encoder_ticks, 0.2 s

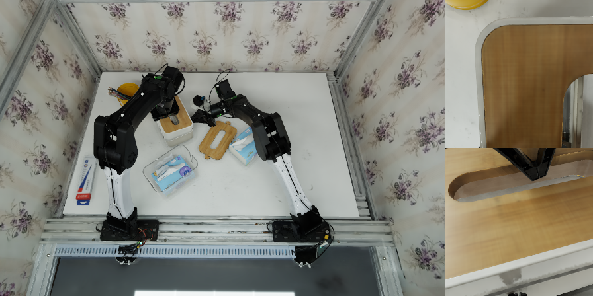R joints 28 153 123 -23 -65 -49, 442 105 54, -20 92 -35, 98 20 -2, 0. L joints -19 120 104 -67 -18 -44, 425 215 111, 21 27 -94, 46 -88 -14, 44. Camera -160 -32 965, 46 1 -89, 1 -100 -1
2363,3792,3443,1784,1311,1486,0,1836,3414,3237,1282,1838,1548,44

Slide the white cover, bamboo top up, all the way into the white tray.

2362,3799,3450,1770,1308,1482,0,1838,3411,3237,1292,1839,1539,0
